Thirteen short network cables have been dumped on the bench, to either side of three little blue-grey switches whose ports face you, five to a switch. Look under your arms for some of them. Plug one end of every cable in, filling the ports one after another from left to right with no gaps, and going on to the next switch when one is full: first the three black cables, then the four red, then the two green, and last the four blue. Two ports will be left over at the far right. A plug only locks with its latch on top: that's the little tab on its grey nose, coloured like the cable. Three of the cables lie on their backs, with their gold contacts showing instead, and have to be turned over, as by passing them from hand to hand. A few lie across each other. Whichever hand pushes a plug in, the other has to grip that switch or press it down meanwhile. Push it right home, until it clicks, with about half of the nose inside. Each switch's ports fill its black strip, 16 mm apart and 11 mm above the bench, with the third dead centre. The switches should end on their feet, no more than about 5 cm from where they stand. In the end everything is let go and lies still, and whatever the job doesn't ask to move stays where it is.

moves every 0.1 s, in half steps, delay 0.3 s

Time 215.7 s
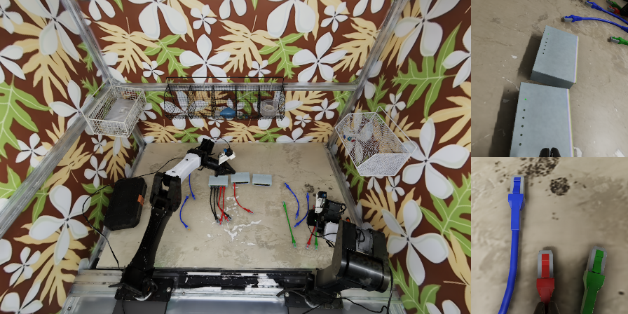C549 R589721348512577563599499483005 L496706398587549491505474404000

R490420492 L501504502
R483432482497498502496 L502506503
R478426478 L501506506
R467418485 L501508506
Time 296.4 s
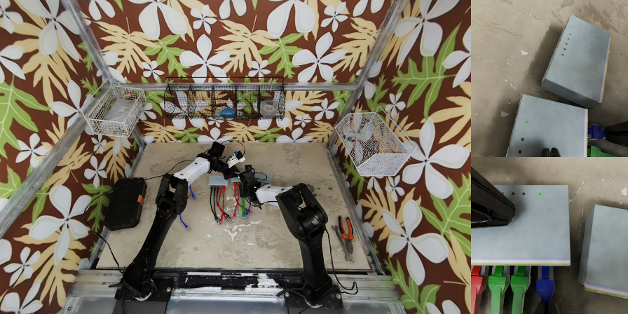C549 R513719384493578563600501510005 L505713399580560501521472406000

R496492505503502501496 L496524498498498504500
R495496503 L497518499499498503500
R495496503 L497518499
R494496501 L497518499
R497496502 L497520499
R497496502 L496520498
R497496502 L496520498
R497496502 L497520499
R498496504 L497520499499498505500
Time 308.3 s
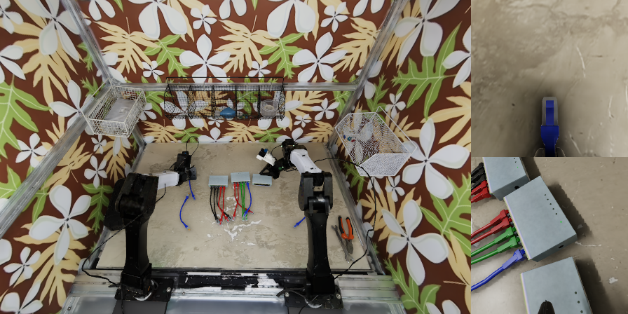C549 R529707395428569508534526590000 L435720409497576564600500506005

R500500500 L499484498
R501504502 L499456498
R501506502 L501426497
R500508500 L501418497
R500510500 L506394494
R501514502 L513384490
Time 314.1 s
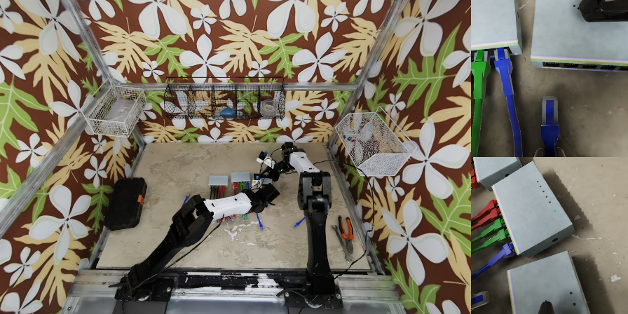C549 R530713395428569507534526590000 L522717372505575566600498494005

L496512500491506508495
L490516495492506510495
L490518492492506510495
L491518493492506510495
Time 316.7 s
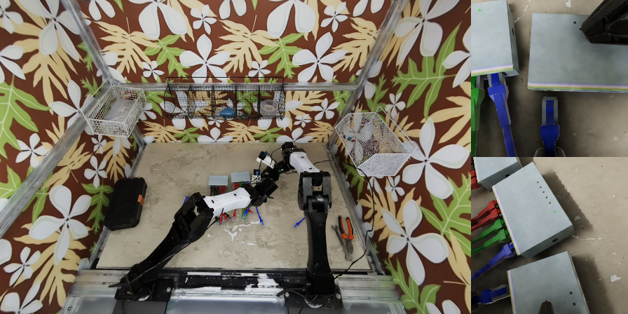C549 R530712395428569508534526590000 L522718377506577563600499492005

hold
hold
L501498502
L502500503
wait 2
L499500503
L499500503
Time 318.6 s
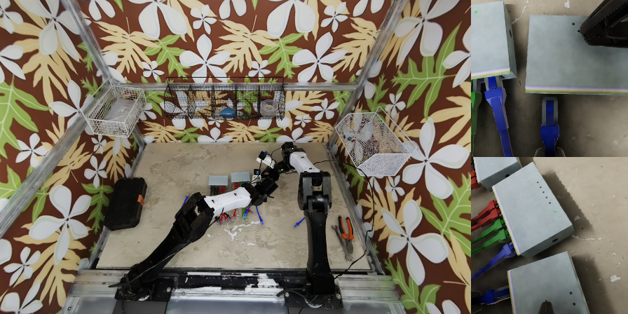C549 R530712396428569508534526590000 L522718377506577563600499491005

R507536491491502493500
R507534491493502492500 L501500502
R505532492492502495500 L502500503
R505530492492502495500
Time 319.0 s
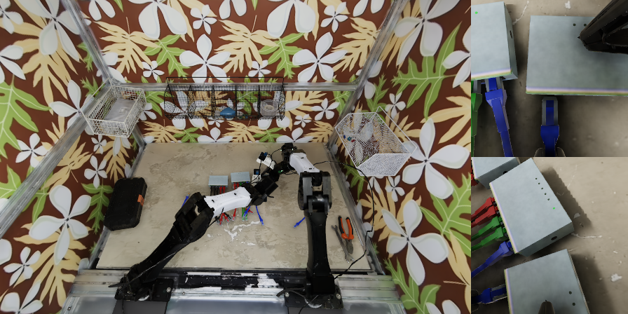C549 R530714395428569508534526590000 L522718378506577563600499491005

R504528495494500494500
R504528495494500494500 L498500501
R504528495494502494500 L499500503
R504528495495502496500
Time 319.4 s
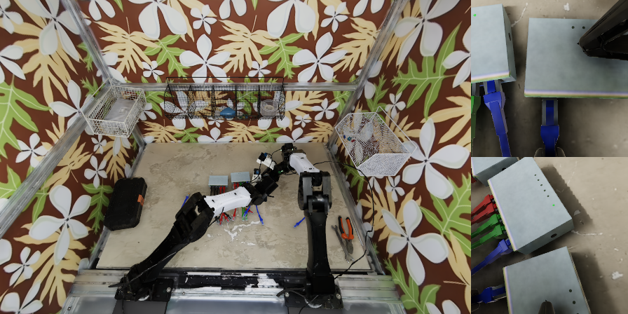C549 R530714395428569508535526590000 L522718378506577563600499491005

R504530495492500495500
R507538491491502493500 L498500504
R510544489490502492500 L499500505
R508544490490502492500 L498500508
R507544489489502493500 L499500510
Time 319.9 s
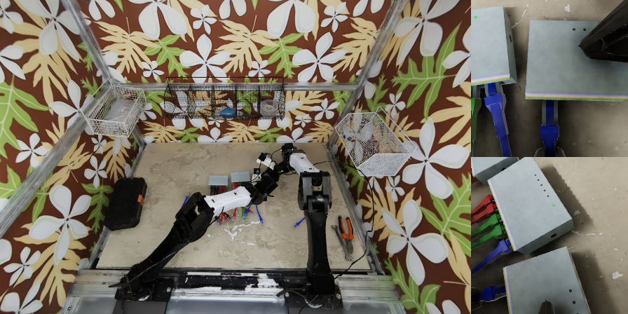C549 R530714395428569508535526590000 L522718378506577563600499491005

R507544489489502493500 L497500511
R507542489489502493500 L497498511
R507544489490502492500 L496492516503496498495
R507542489490502492500 L494488522508494498495
R508542490490502492500 L495482526510494497495
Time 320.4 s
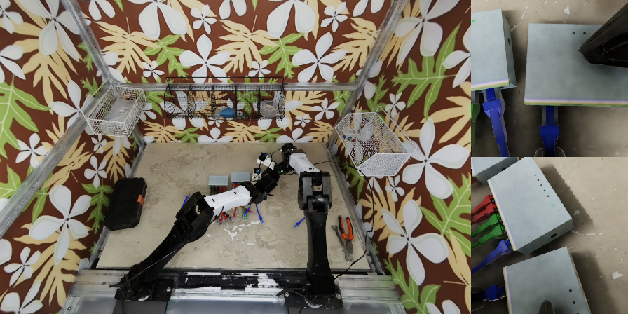C549 R530714395428569508535526590000 L522718379507578563600499491005

R510542489490502492500 L495478531513492495495
R510542489490500492500 L495480531513492495495
R508542490490500492500 L495480531511492496495
R508540490490500492500 L494480529511492496495
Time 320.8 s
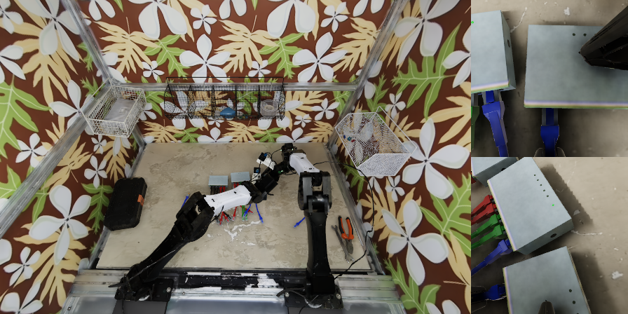C549 R530714395428569508535526590000 L522718380507578562600499491005

R508540490491500493500 L496480528511494496495
R508536493494500494500 L496484521510494497495
R506532494495500496500 L499486514508496498495
R504526495 L501490509506498499495
R502522496496500498500 L502494503504498500495
R502518496499500498500 L504498500503500501495
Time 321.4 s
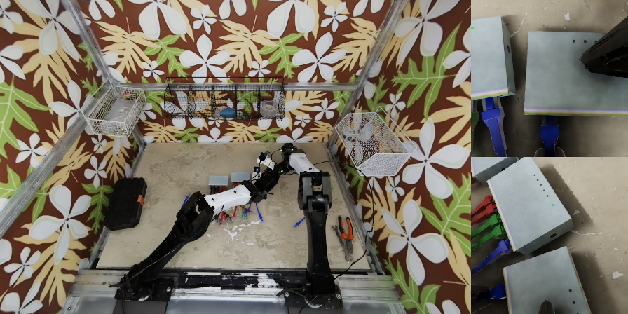C549 R530714395428569507535527590000 L522718381507577563600498491005

R501518497 L506498499
R502518496 L506498499
R502518496 L503498498
R503518498 L503498498
R502518496 L503498498
R502518496
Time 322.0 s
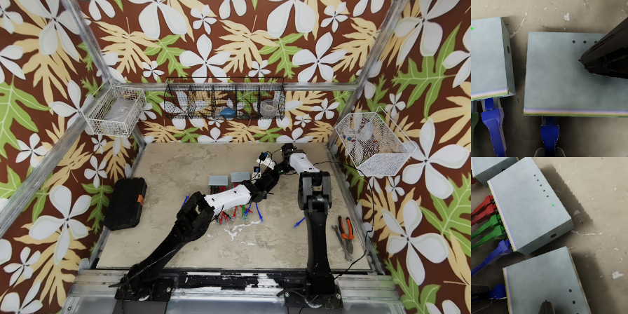C549 R530714395428569508535527590000 L523718381507577563600498491005

R502518496
R502518496
R503518498
R503518498
R503518498
R503518498
R503518498
R503518498
R503518498 L502500499500500500495
R503518498 L502502496
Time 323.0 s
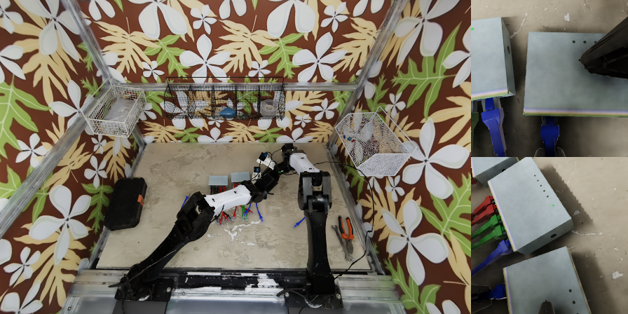C549 R530714395428569508535527590000 L523718381507577563600499491005

R503512498 L502502496498500501514
R503506498499500498500 L502502499498500501507
R502482499504498502500 L502500499498500501505
R500460500506498506500 L503500493
R497438502510498508500 L504486491493502500500
R496420505513496511500 L503474489493502500500
R496410505513496511500 L499452479493502500500
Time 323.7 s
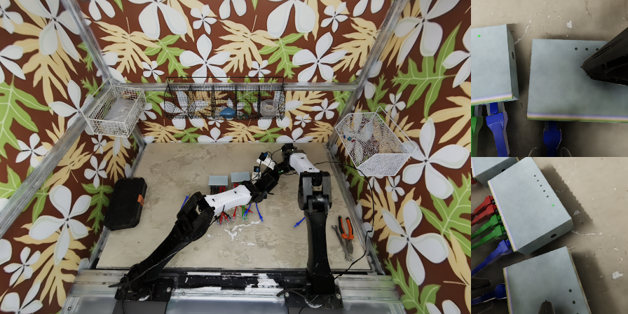C549 R530714395428569508535527590000 L522717382505575565600499492013

R496402505515496510500 L494438471491504501500
R492382507516498511500 L473442467489504502500
R490364511519498512500 L459436466490504499500
R485364509516500516500 L437440468489506497500
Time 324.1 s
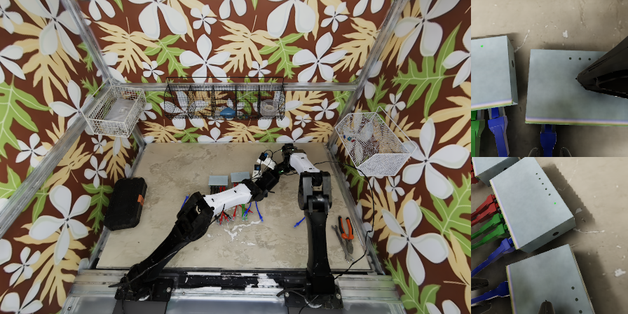C549 R530714394428569506535528589000 L523715382505575565600500492013

R480370505514504520500 L424454474488510496500
R476386498509506523500 L425468480487512494500
R470398492502512527540 L425476484487512494517
R465406488498514532540 L431476483488514491517
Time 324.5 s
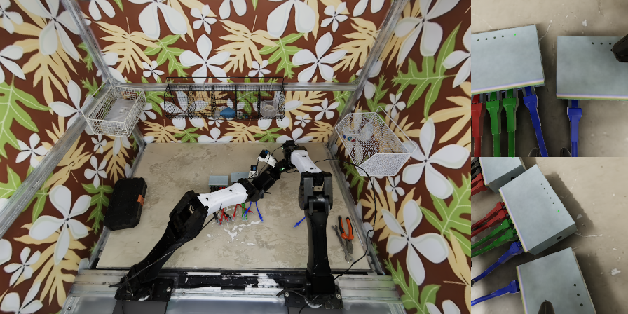C549 R531709395428569507536529589000 L515711378502578563600503492013

R463408489496518535528 L433476477488516491509
R468406501503512533500 L460472480489516490500
R464400503504512535500 L459472482491516489500
R462398502504514535500 L453476479489516490500
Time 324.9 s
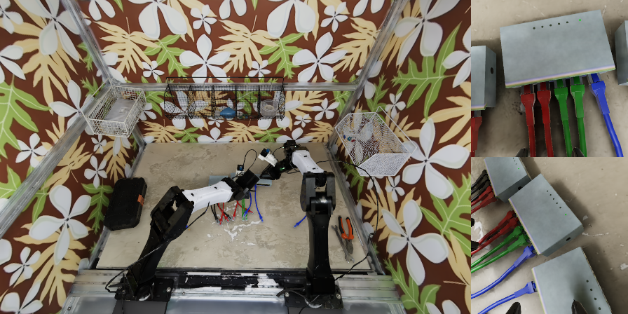C549 R530706392426567508542536583040 L499711376501581559599505491029

R459398494501516537500 L432482473487518494500
R462400499505512532500 L453478479489514493500
R460398503506512534500 L454476481490516492500
R459398501504512535500 L451480476488516491500
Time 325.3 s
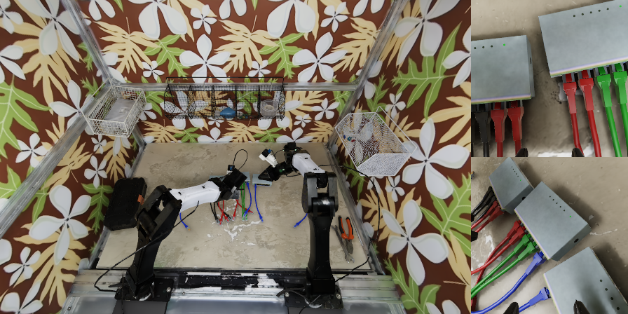C549 R528705390423562510547546575042 L488710375503583556599505487029

R456400493501514537500 L434486467486518492500
R462400499508508533500 L454482474488516491500
R461398500509510534500 L453482479489516493500
R462396502507510535500 L452484475489518493500
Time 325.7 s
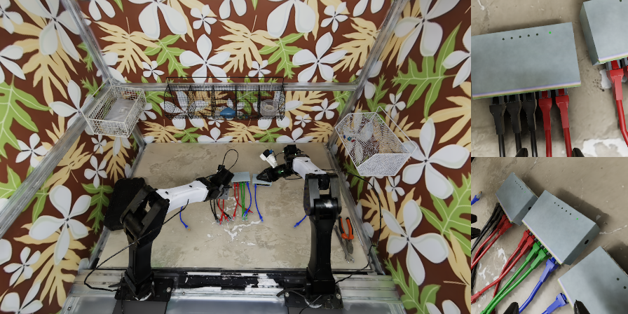C549 R526704388420558514551556565042 L477710374504585552599505485029

R459398494503512536500 L436490466486520492500
R463398501510508532500 L452488470489516493500
R464398498510508532500 L452484475489516493500
R464398498508508533500 L453486472488518491500
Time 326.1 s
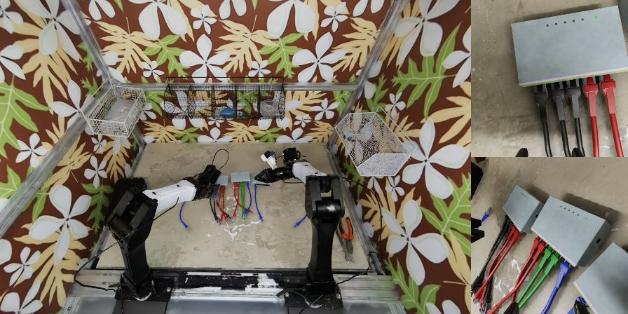C549 R523703386417553518553565555042 L466709373505587549598505482029

R461398493504510535500 L439492464486520492500
R463400497510506532500 L451490469486516492500
R463398497510506532500 L453492468486518492500
R463394497509508534500 L451494464486520492500
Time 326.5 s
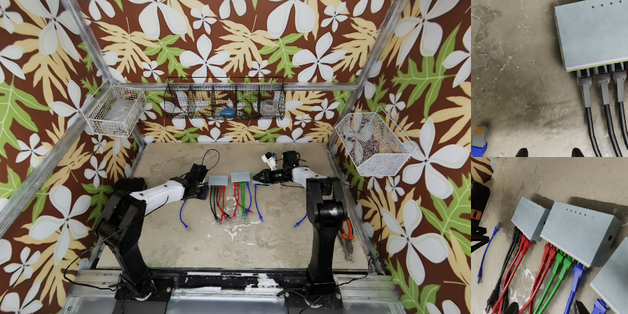C549 R521701385416548523553573543042 L454709372505589546598505479029

R463396492506510534500 L442496458484520493500
R461392489504516537500 L441504461484518493500
R458390488500520539500 L455510464486518492500
R456390489499524540500 L486520464488518491500
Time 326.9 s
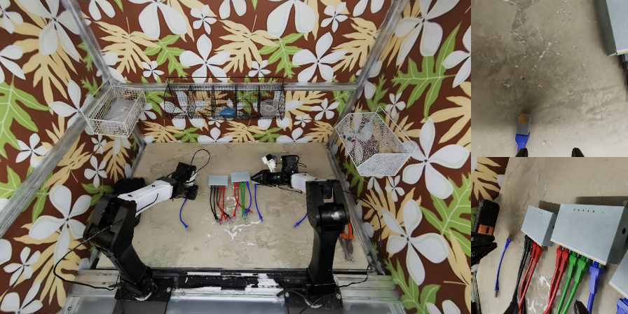C549 R518700383414543528551580531042 L442709371506590543597505477029

R456386493499526540500 L506522466489516490500
R459386494497528541500 L520512474493514488500
R462384495497530541500 L522504482496512489500
R464386494498532543500 L521500485496510489500
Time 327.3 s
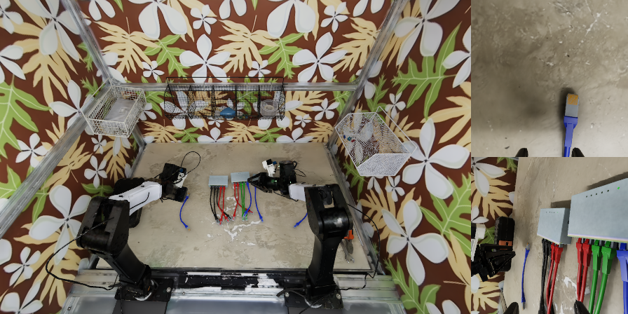C549 R514698378414537535543589512042 L431711369505592538597506475029

R463386492498532543500 L520500483496508489500
R466388490499530540500 L520500483495508487500
R471388494500526539500 L522500482495508487500
R476392498504522535500 L519500484496506489500
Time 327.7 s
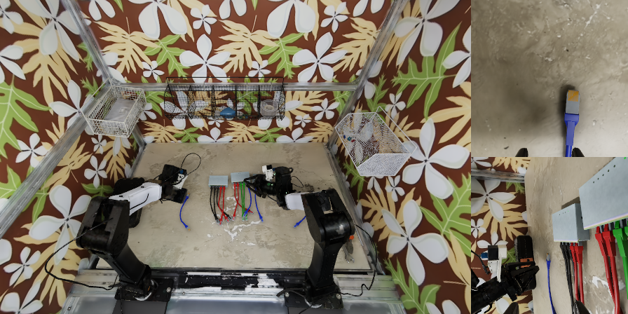C549 R509695375417532546531595491042 L431712368505592538596506472029

R480398498509518530500 L513498487496504493500
R481404495509516527500 L508494490497502495500
R479406492511512526500 L504492495
R479408492513510525500 L501494497
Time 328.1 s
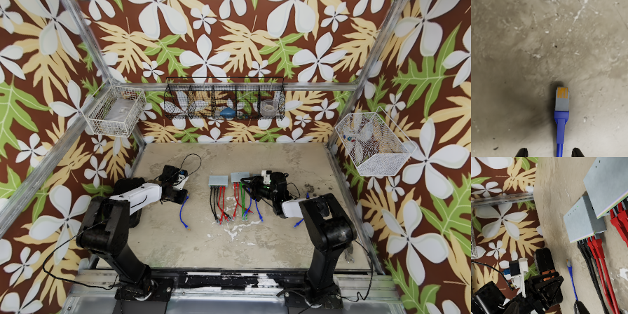C549 R505692373422528556517595475042 L433713367510593536595502470029

R481410492514508524500 L499496498
R483410491515506521500
R485410495519502519500
R486410497522498517500
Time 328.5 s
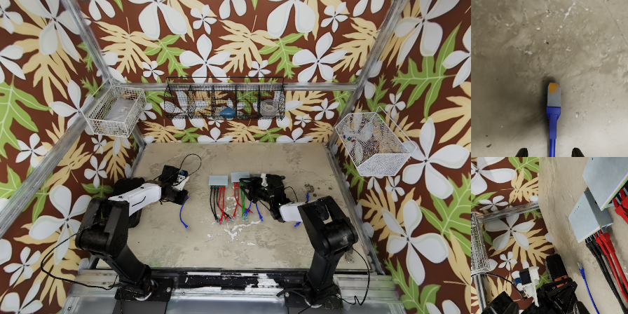C549 R503691372426528561508594467042 L434712366512593535595499469029

R486414497524496513500 L498498504
R487418494525494511500 L498498504
R487418494525492511500 L499498503
R484418493525490511500 L500498504
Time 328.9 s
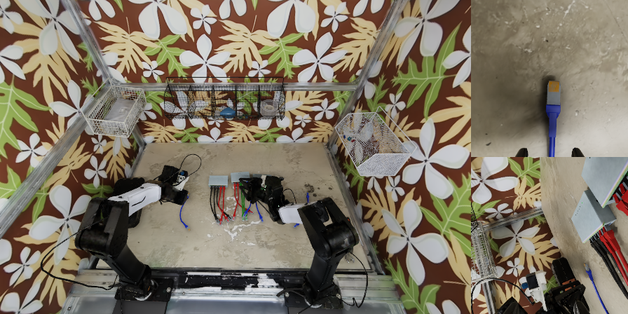C549 R503690372428527564503593464042 L434713365512593535595499469029

R485424495523492512500 L500498504
R488448496519492508500 L499498503
R491474496509494504500 L499498503
R495490499 L499498503
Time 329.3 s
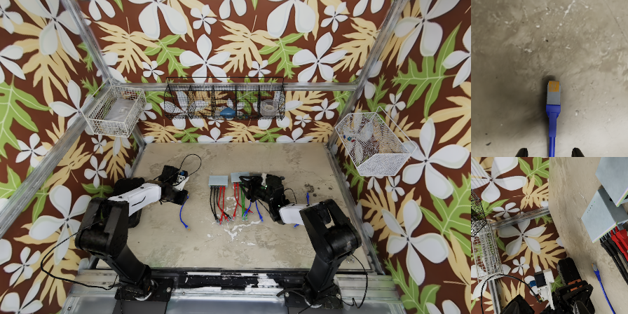C549 R503684372428522566501595469042 L434713365512593535595499469029

L499498503
L499498503
L500498504
hold
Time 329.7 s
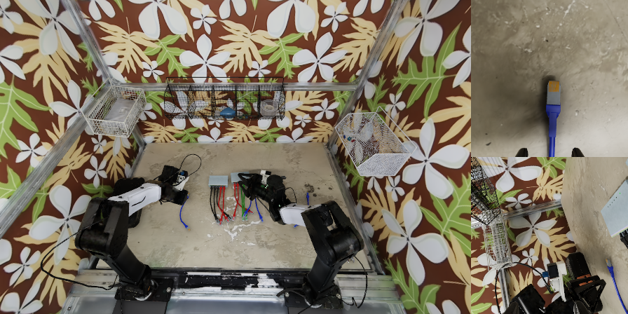C549 R501680371426516565499597474042 L434713365512593535595499469029

hold
hold
hold
hold
hold
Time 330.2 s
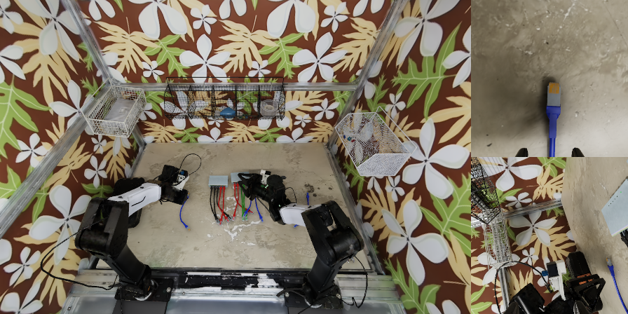C549 R501679371425516565499597474042 L434712366512593535595499469029

R500504500
hold
hold
hold
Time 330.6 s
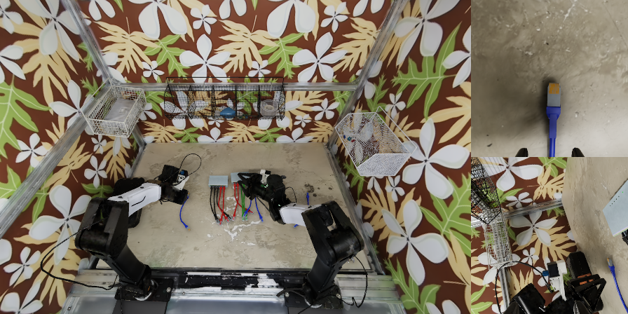C549 R501679371425516565499597474042 L434712366512593535595499469029

hold
L505502501500502500500
L511502503500504500500
L513514513
L516526519
L514528515
L511530514
L510526517
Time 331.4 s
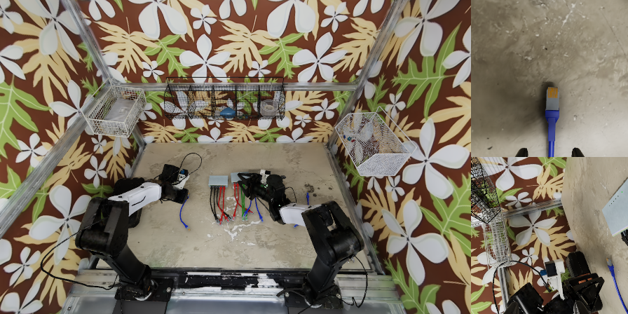C549 R501679371425516565499597474042 L435712367512592536595500469029

L510526520
L510526517
L508524514
L507518512
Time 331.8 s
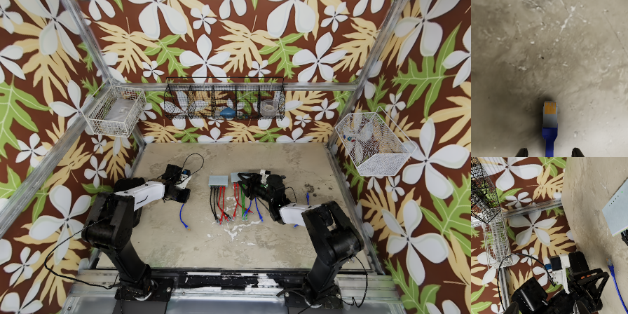C549 R501679371425516565499597474042 L436715369512593535595499468029

L507518512
L507520512
L507520512
L506518506
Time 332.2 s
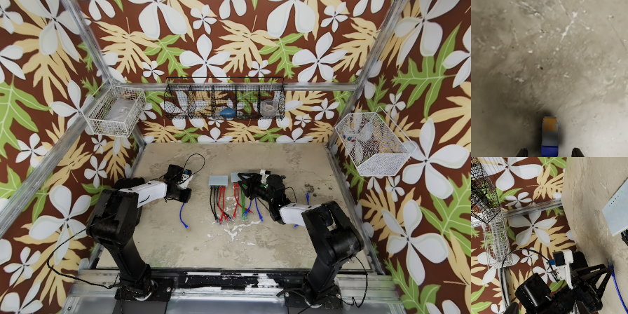C549 R501679371425516565499597474042 L437718371513593535595499468029

L505514504
L505510501
L504512500
L504512500
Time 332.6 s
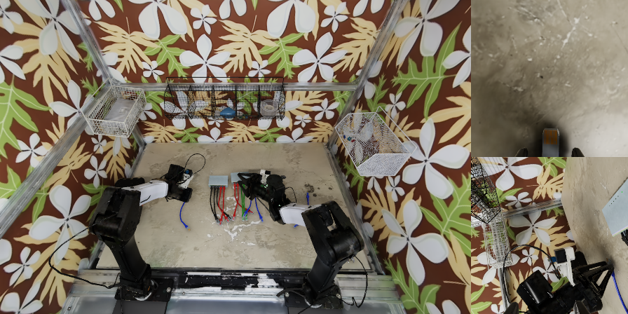C549 R501679371425516565499597474042 L437719373513593535595499468029

L503512501
L502510499
L502506499
hold
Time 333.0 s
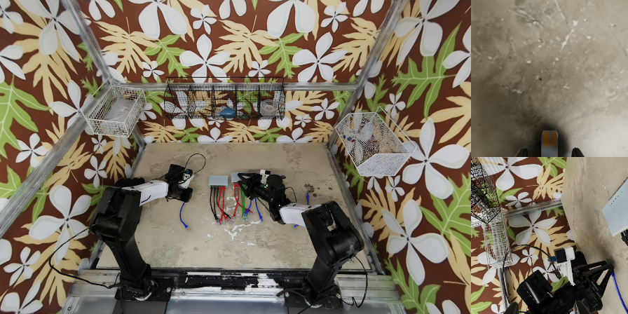C549 R501679371425516565499597474042 L437719373513593536595499468029

hold
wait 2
L499502498500500500470
L499502498500500500470
L499502498500500500489
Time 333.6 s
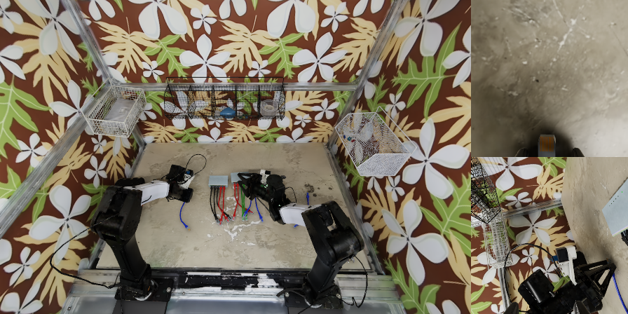C549 R501679371425516565499597474042 L438720373513593535595500467029

L499502498500500500489
L498502497500500500489
L498496497
L498490497
L497460495
L499430494
L500390496
L500360500
